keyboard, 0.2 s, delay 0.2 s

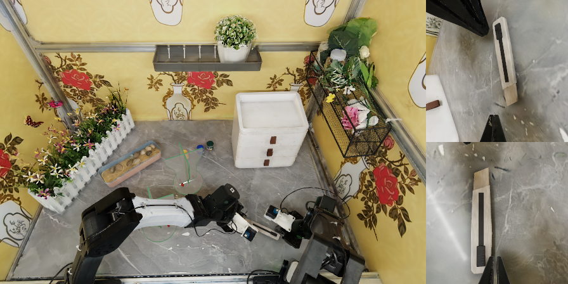R 236 860 326, -43 84 33, 48 -10 87, 6. L 111 834 362, 66 72 22, -49 64 -59, 0. Camera 894, 0 76 64, 100 -1 0

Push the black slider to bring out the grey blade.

R> d2 s1 j1 x1 L> d4 f5 w1
